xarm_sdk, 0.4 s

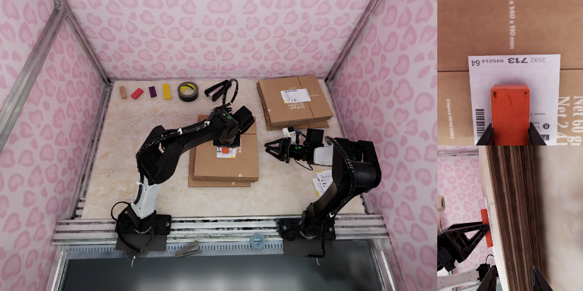R 313 -173 64, 28 91 -31, -13 -28 -95, 32. L 324 6 80, 30 1 -95, -1 -100 -1, 29. Camera -158 34 941, 48 0 -88, 3 -100 1
right.set_servo_cartesian([313.0, -173.2, 64.3, -107.9, 2.2, -18.1])
right.set_gripper_position(292)
left.set_servo_cartesian([324.0, 6.0, 80.1, -179.2, -17.6, -0.7])
left.set_gripper_position(259)

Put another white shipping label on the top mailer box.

right.set_servo_cartesian([310.4, -152.2, 69.5, -104.6, 0.7, -15.4])
right.set_gripper_position(278)
left.set_servo_cartesian([315.3, 13.0, 50.9, -175.4, -14.1, -1.8])
left.set_gripper_position(111)
